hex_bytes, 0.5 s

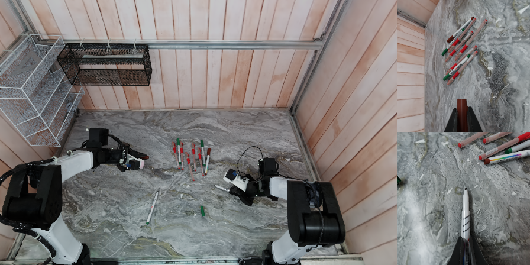R 138 861 408, -64 72 27, 39 1 92, 9. L -221 774 514, 79 52 33, -19 72 -67, 12. Camera 878, 0 77 64, 100 0 0

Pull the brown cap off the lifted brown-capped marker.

8068057FD7F081680DB9279C7FE7948047F47F8FFF
